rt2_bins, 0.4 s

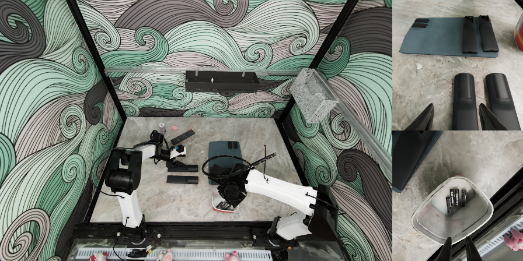R 130 -92 128, 1 -3 -100, -77 -64 1, 18. L 353 124 76, 5 -84 -53, -100 -4 -4, 53. Camera -119 64 901, 64 -1 -77, 1 -100 2

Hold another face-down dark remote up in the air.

0 128 128 128 128 128 128 207 129 137 119 125 127 128 117
